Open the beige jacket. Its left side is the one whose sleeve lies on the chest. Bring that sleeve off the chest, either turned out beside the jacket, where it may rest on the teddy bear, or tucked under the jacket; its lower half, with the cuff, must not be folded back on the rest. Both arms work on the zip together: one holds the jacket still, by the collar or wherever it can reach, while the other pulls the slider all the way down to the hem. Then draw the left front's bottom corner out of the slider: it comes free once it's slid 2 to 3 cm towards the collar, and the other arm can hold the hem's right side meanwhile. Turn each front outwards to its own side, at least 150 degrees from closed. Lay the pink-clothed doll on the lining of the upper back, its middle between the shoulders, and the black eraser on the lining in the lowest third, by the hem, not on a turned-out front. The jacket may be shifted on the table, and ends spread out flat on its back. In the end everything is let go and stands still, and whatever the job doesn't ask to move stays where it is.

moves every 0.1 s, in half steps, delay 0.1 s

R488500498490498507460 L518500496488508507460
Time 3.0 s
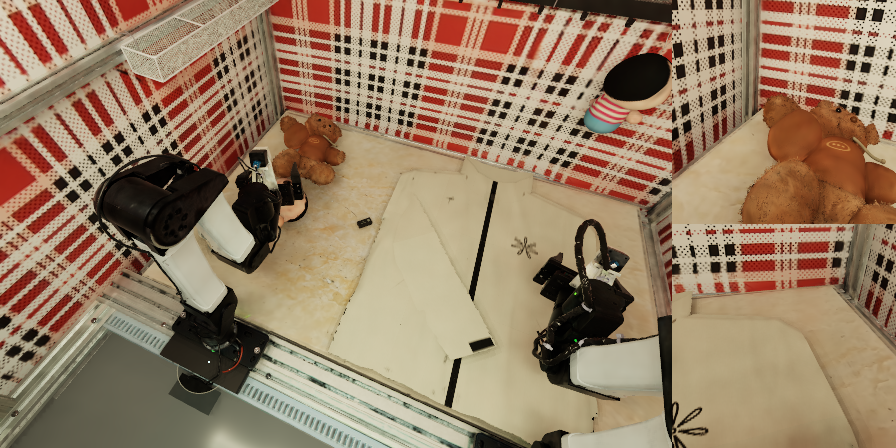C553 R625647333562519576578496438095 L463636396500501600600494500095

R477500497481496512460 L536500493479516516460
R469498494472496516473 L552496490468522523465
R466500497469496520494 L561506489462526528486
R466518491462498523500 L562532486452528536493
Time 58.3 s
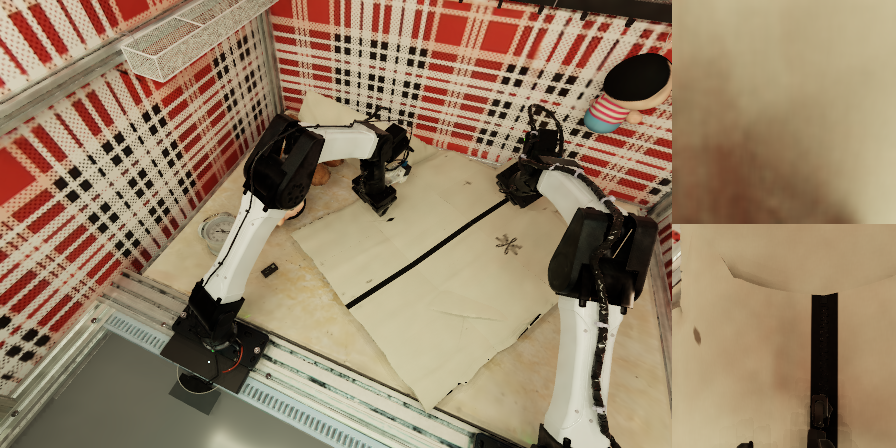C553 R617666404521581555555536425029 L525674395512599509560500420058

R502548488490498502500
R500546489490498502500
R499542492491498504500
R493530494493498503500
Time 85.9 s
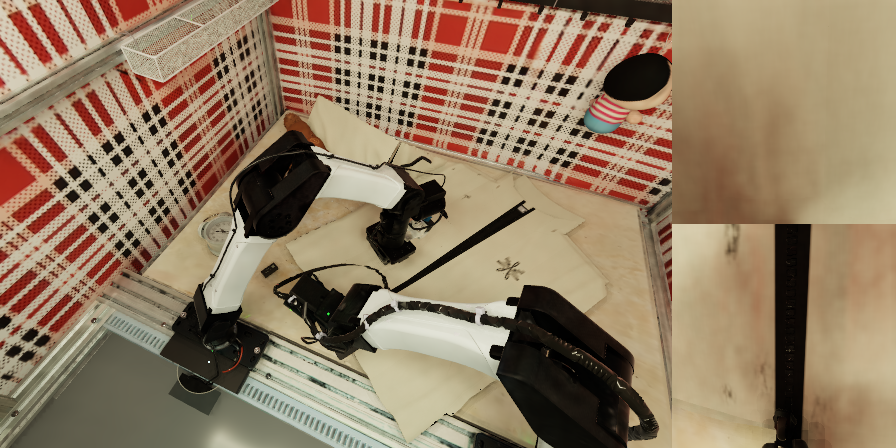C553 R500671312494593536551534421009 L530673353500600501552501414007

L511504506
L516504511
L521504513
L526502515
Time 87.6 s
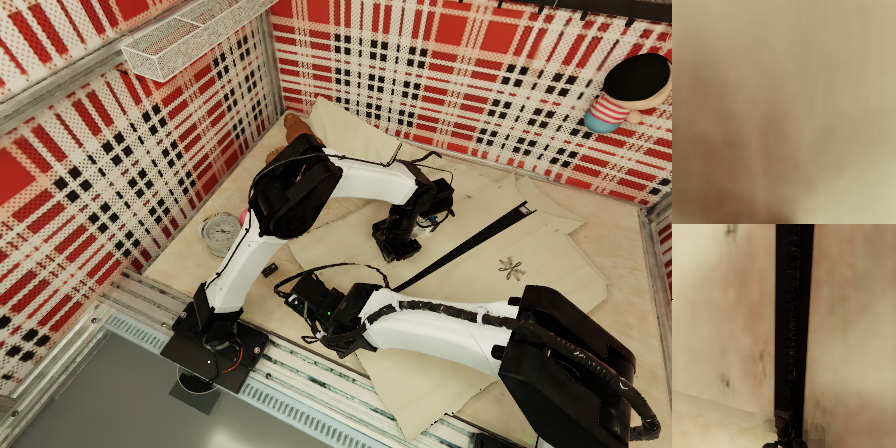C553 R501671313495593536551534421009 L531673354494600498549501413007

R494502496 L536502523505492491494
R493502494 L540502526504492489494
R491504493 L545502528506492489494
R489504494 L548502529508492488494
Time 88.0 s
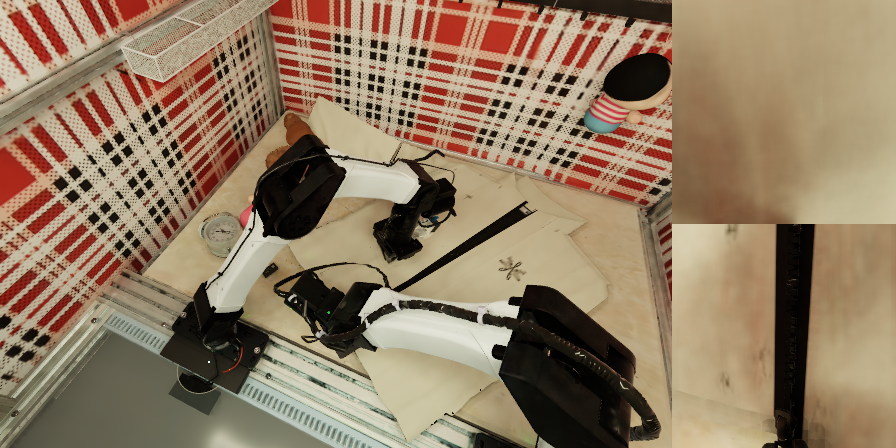C553 R501670313495593536551534421009 L531673354491600496549501413007

R488504492 L546502530507492486494
R488506492 L543502529508492483494
R488508492 L543502529508492483494
R487508490 L544502527508492483494
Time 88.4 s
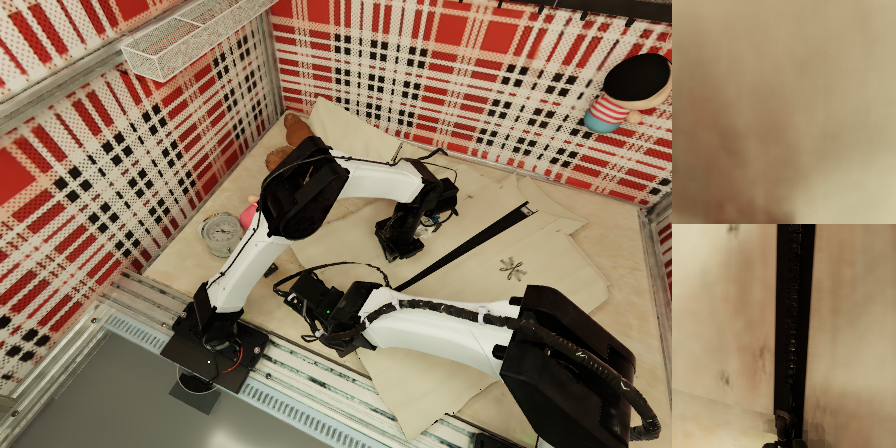C553 R501670313496593537551534421009 L532673354490599495549501413007

R487508490 L544502527508492483494
R487508490 L542502527510492483494
R488508492 L542502527510492483494
R488506492 L542502527510490483494
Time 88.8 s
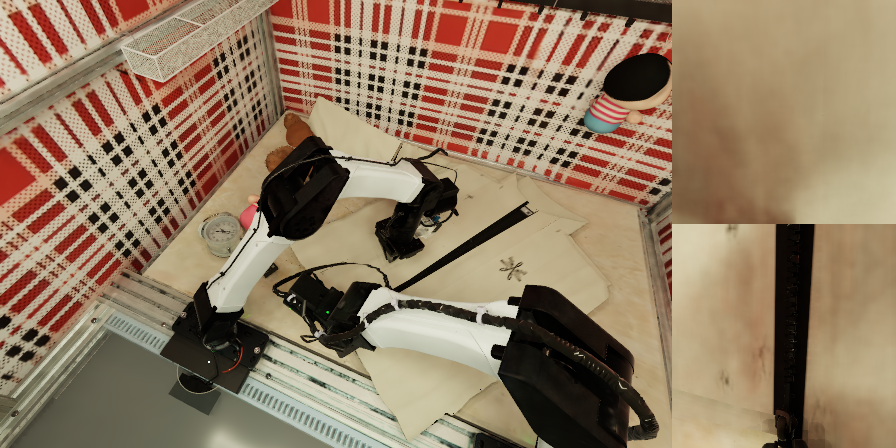C553 R501670313497593537551534421009 L532673354490599495549501413007

R488504492 L542502527510490483494
R488504492 L542502527510490483494
R493496494502496505493 L539502524510490483494
R498488495508494508493 L534502522510490483494
R499480494511494510493 L531502521510490483494
R499474494514492511493 L528502518508490483494
R502468495513492510493 L527502517509490485494
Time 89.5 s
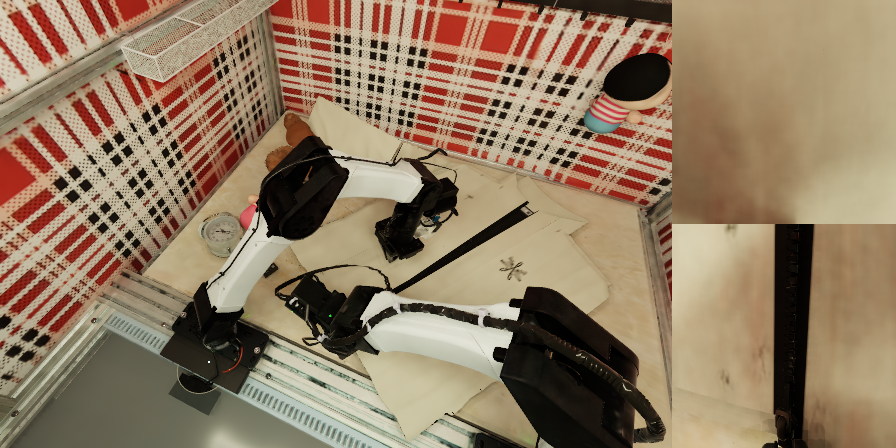C553 R501671313494592540550537422009 L532673354491600496549501413007

R502460495515492509493 L524502516509490485494
R503458492515492509493 L522502515507490486494
R503458492514492507493 L521502513507490486494
R503464492513492505493 L519502514506492489494
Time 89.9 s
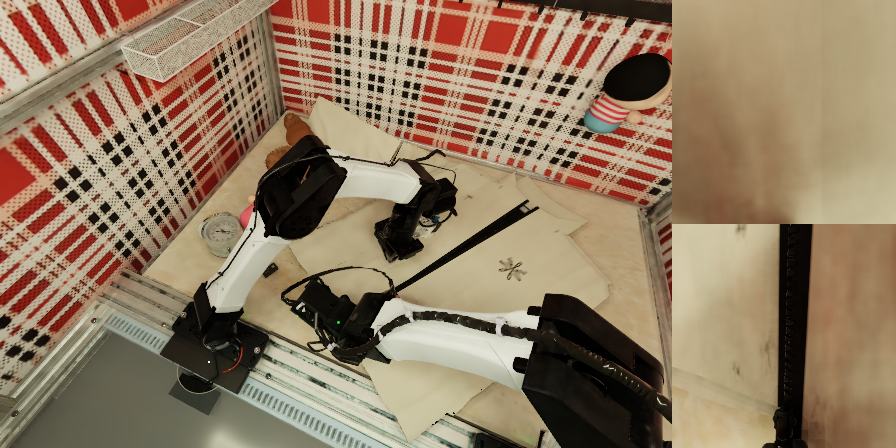C553 R502668312490589544549543424009 L532673354493600496549500413007

R502470495511492504493 L519502514506492489494
R501474497508494503493 L519502514506490489494
R499476498505494502493 L519502514506490489494
R501476497505494502493 L519502514507492491494
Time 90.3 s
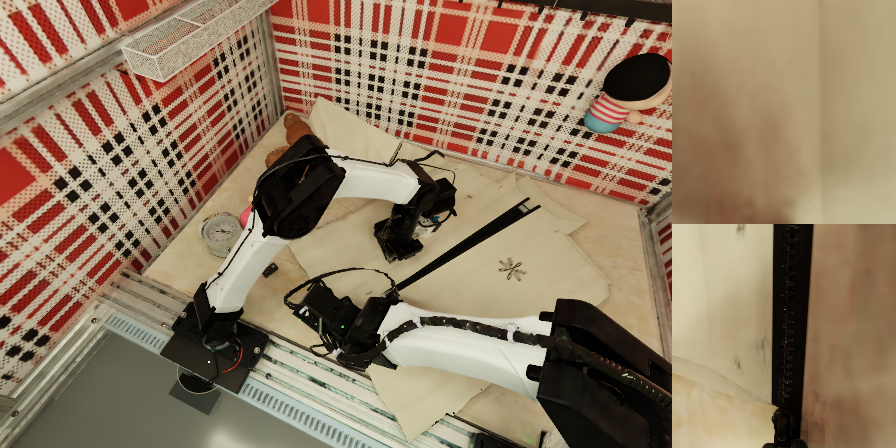C553 R502667312489589545550544425009 L532673354494600497549500413007

R501476497505496502493 L519502514505492491494
R501478497505496502493 L519502514505490491494
R500484500 L520502515505492491494
R498488501 L520502515505490491494
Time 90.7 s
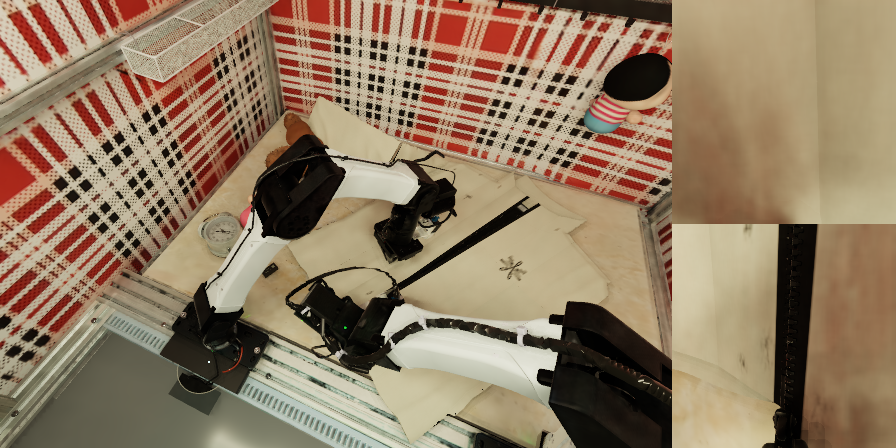C553 R502666311487588546551545427009 L532673354494600497549500413007

R499492503 L521502517505490491494
R497492503 L521502517505490491494
R497494503 L521502517507490491494
R497496503 L521502517507492491494
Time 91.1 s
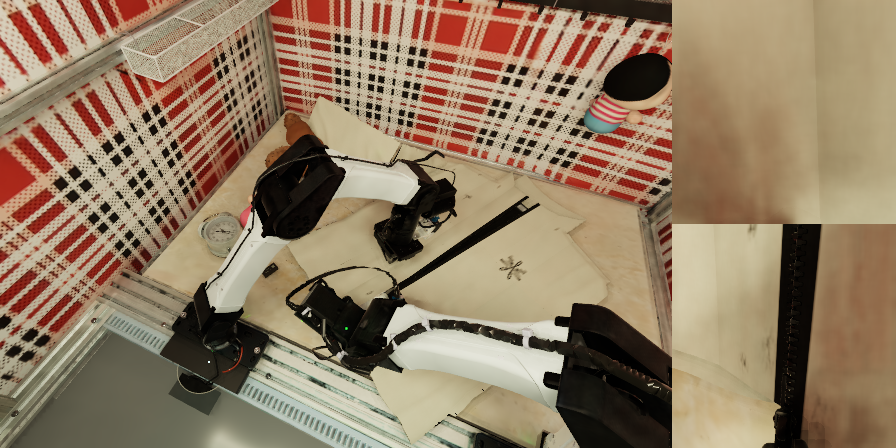C553 R502665311487588546552546428009 L532673353493600497549500413007

R497496503 L521502517507492491494
R496496502 L521504517504490489494
R497496503 L522502516504490489494
R497496503 L521502517506492489494
R497496503 L522502516507492491494
R496496502 L521502517507492491494
R496498502 L521504517507492491494
R496498502 L521502517507490491494
R497498503 L521502517504490489494
R496498502 L522502516504490489494
R496498502 L522502516504492489494
R496498502 L522502516507492491494
R496498502 L521502517507492491494
R489506505495504498493 L516500513507492491494
R483514505488506497493 L513498510507490491494
R483516505488506497493 L509496507505490491494
R487520506492504497493 L509494505506490489494
R493518505496504500493 L517494508506490489494
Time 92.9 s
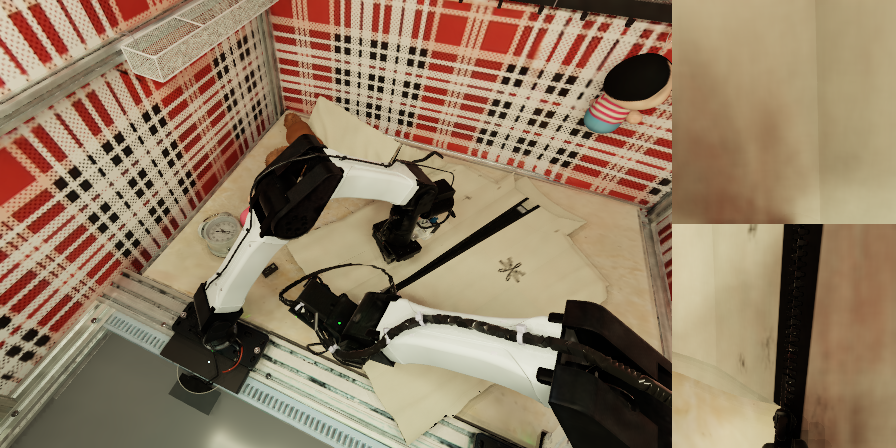C553 R501664311489589543552542426009 L531673353494600497548500412007

R494518507 L523492512505490491494
R497516508 L530492518505490491494
R497516508 L536492522505490491494
R497516508 L538492523507490491494
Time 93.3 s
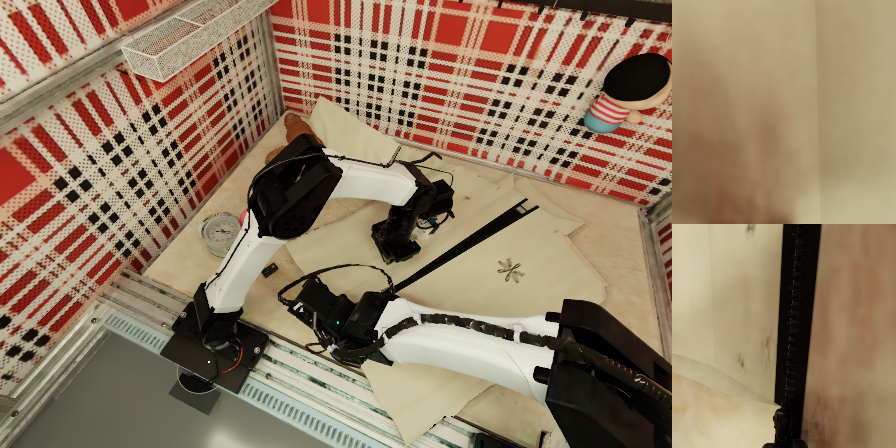C553 R500665311489590543551542425009 L530673353493600496548500412007

R497512508 L544492527506490489494
R498506505 L548494529507490486494
R500502504 L553494531509490485494
L551494532510490483494
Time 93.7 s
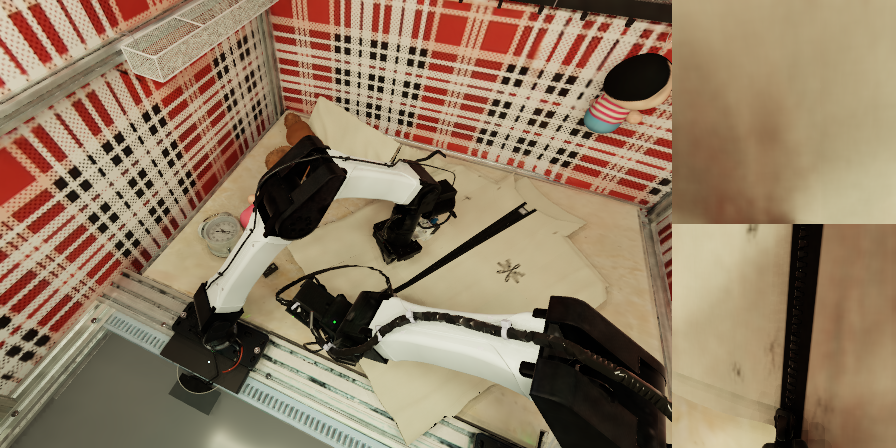C553 R500666312490590542551541424009 L530673353489599495548501412007

L550494530509490481494
L550494530511490480494
L550494530511488480494
L550494530511490480494
L550494530511490480494
L550494530511488480494
L550494530511488480494
L550494530511488480494
R501490497505498502493 L550494530511488480494
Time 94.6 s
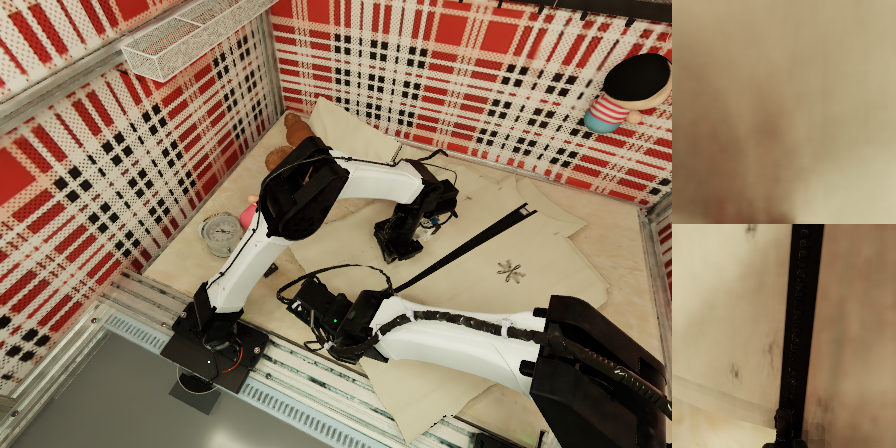C553 R500666312490590542550541424009 L531673353489599495548501412007

R504482494511496504493 L550494530511488480494
R507472491515496509493 L549494531511488480494
R507460486517494510493 L548494529511488480494
R508464488514494507493 L548494529511488480494
R506476489509494500493 L548494529511488480494
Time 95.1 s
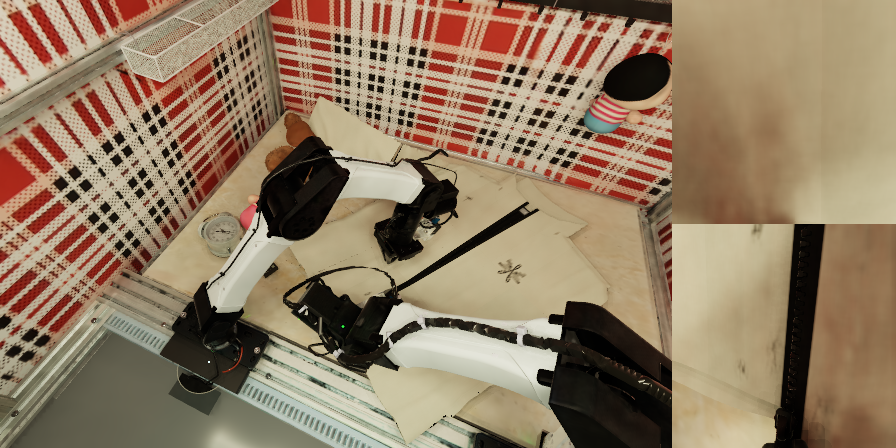C553 R501663312485586548548549427009 L531673353489599495548501412007

R504488489505494498493 L548494529511488480494
R503490488504494498493 L548494529511488480494
R504490489504494498493 L548494529511488480494
R504490489504494498493 L548494529511488480494
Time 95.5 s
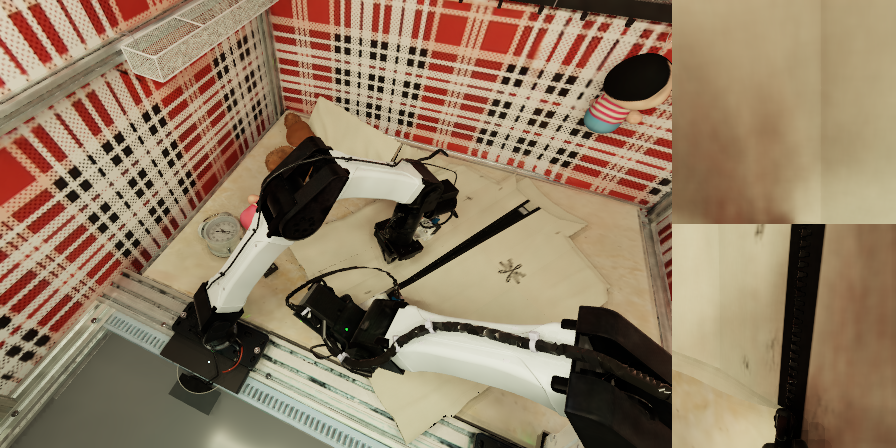C553 R501663312485586549548550428009 L531673353489599495548501412007

R504490489501494497493 L548494529511488480494
R503494492 L548494529511488480494
R503496492 L548494529511488480494
R503496492 L549494531511488480494
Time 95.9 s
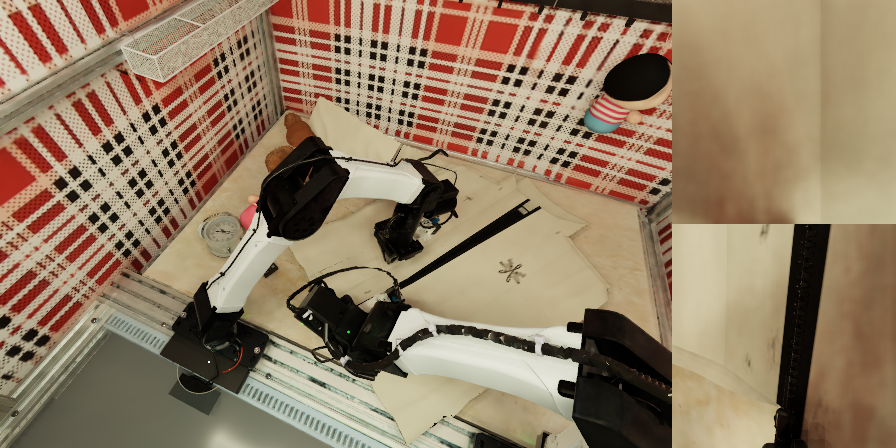C553 R501662311484585550549551429009 L531673353489599494548500412007

R501496493 L549494531511488480494
R502498495 L550494530513490479494
R503500497 L550494530513490479494
L551494532513490479494
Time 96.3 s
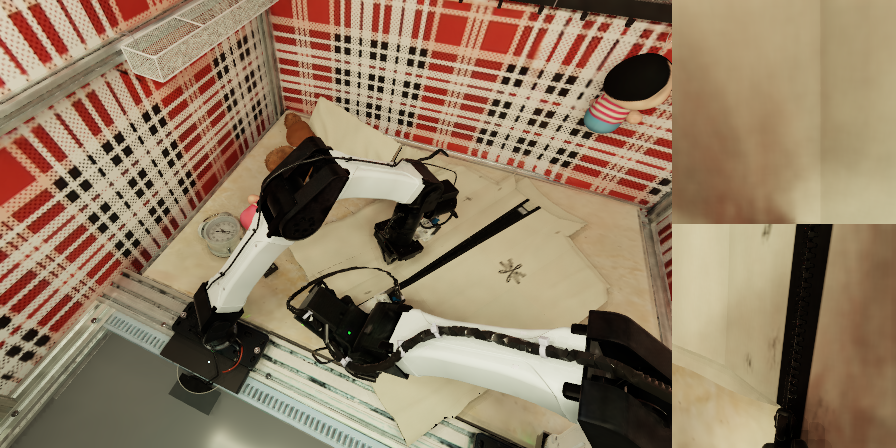C553 R501661311484585550550550430009 L531673352488599493548500412007

L551494532513490479494
L549494533513490479494
L549494533513490479494
L549494533513490479494
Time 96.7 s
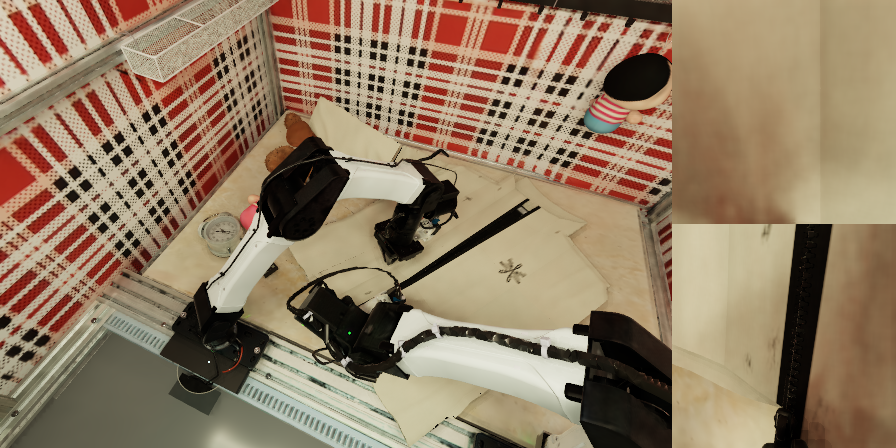C553 R501661311485585550550550430009 L531673352488599493549500413007

L549494531513492479494
L549494531513492479494
R495504498 L554494533514492477494
R490506498497502499493 L557492536517490473494
R487508495 L562492538518490470494
R484510494497502497493 L566490541519490468494
R478510494 L569490544520490465494
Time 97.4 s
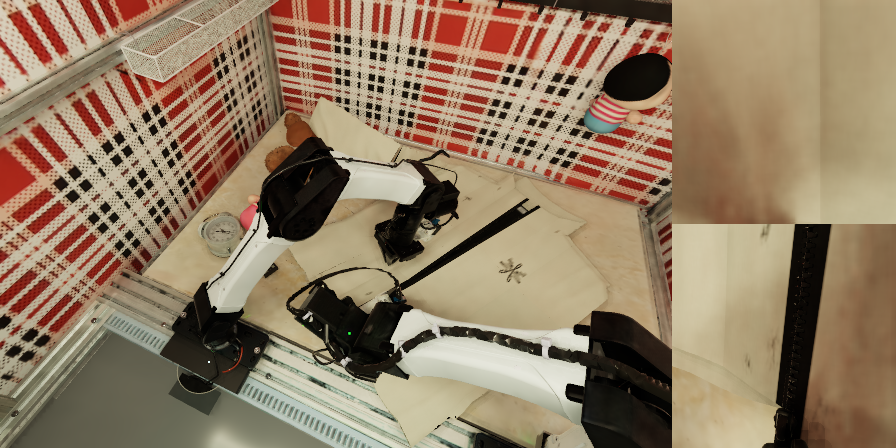C553 R502661310486586549551549429009 L531673352488599494549500413007

R473514494496502500493 L573488547523492462494
R473512494 L573488547523492462494
R473510494 L573488547522492464494
R475508493 L573488547520492465494
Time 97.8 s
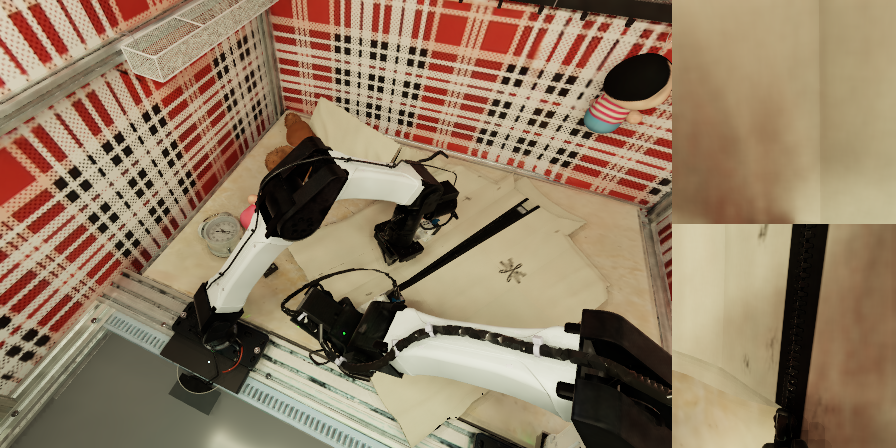C553 R502662310488587549552547428009 L531673352490599494549500413007

R476508495 L573488547520490465494
R476508495 L573488547520490465494
R475508493 L573488547520492465494
R473508494 L573488547520492465494
R474508496 L573488547520492465494
R482498495501498508493 L567488543521492467494
R490486491507498512493 L562490538519490468494
R490488491507498512493 L562490538519490468494
R493478490513498514493 L558492538518492470494
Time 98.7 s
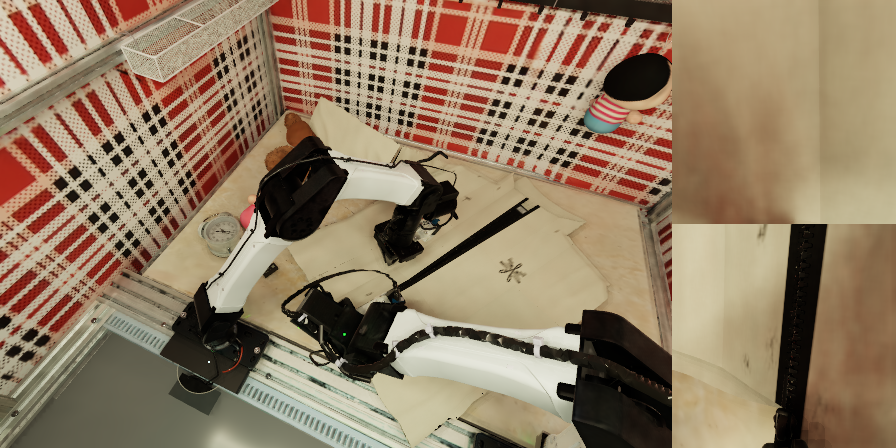C553 R502662309487586550551548429009 L531673351490599494550500413007

R492472492513500516493 L554492538517494473494
R492470492515500515493 L549494538517494473494
R489476494510500513493 L549494538517494473494
R489478494510500513493 L545494539517494475494
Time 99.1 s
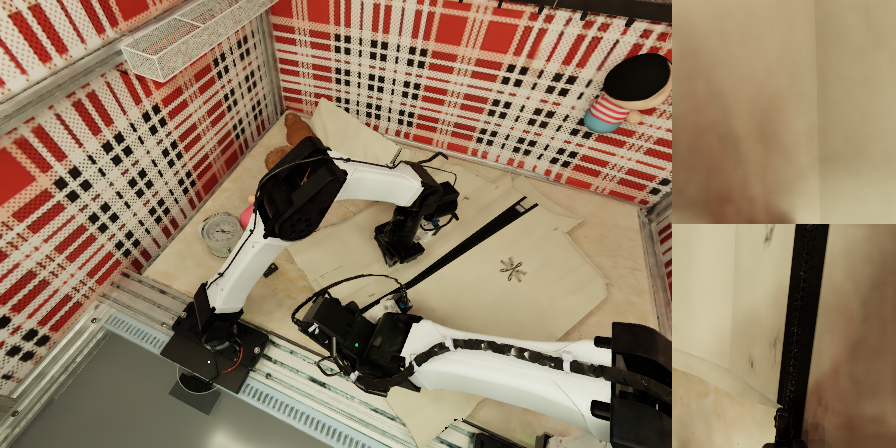C553 R504659308484583554550553432009 L531673350491599493551499414007

R489478494512500512493 L544496542518496477494
R491474493513500514493 L544496540516496478494
R491470493515500515493 L539498540517496479494
R487472495513502514493 L538498542520498480494
